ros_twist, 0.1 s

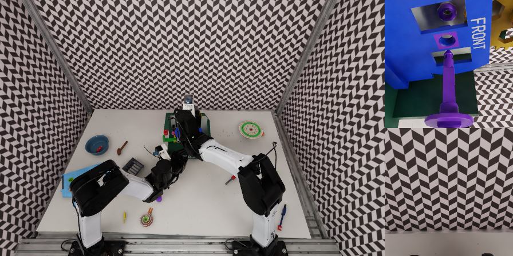R 491 -37 276, 99 -2 -15, -2 -100 -2, 42. L 368 -29 139, 86 -50 -8, 0 -16 99, 9. Camera -109 -52 870, 64 0 -77, 0 -100 0

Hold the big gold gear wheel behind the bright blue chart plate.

right_twist: {linear: {x: -0.001, y: 0.000, z: -0.008}, angular: {x: -0.01, y: 0.24, z: 0.00}}
right_gripper: {position: 0.000}
left_twist: {linear: {x: 0.016, y: 0.001, z: -0.003}, angular: {x: 0.00, y: 0.00, z: 0.00}}
left_gripper: {position: 0.000}
